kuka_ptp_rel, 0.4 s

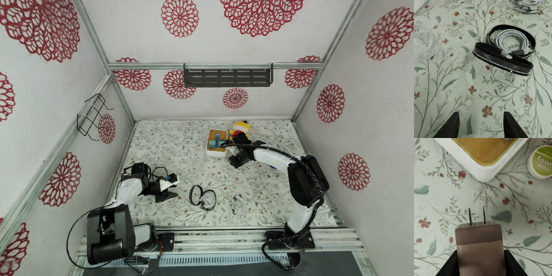R joints 28 107 74 -36 -2 -5, 370 -100 69, 32 19 -93, 56 -83 2, 40. L joints 9 73 34 -46 47 82, 204 214 83, 19 -72 -67, -97 -25 0, 44. Camera -134 62 879, 64 -1 -77, -2 -100 0

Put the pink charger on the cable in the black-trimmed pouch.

R: PTP_REL {A1 9.85, A2 -3.03, A3 -3.82, A4 -2.63, A5 7.89, A6 17.98}
R: GRIP(30.2)
L: GRIP(44.2)
